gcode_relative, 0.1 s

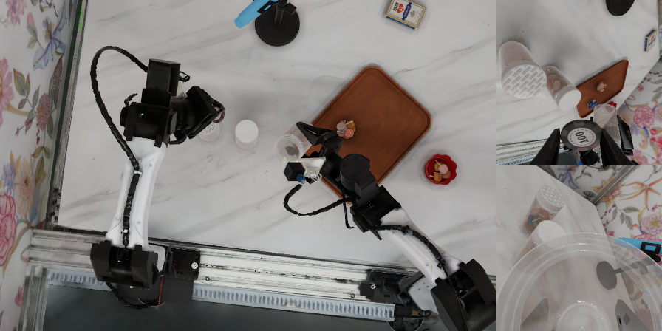R 310 18 165, 55 76 -35, 72 -21 66, 63. L 335 200 223, 25 -53 -81, 58 -60 56, 39. Camera 131 116 1333, 9 0 -100, 11 -99 1

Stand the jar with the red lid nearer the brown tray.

T1 G91 G1 X7.0 Y-0.9 Z-0.1 A-0.6 B-0.8 C-0.8 S21.8
T2 G91 G1 X-6.7 Y-12.6 Z1.9 A-2.2 B0.3 C1.0 S27.9
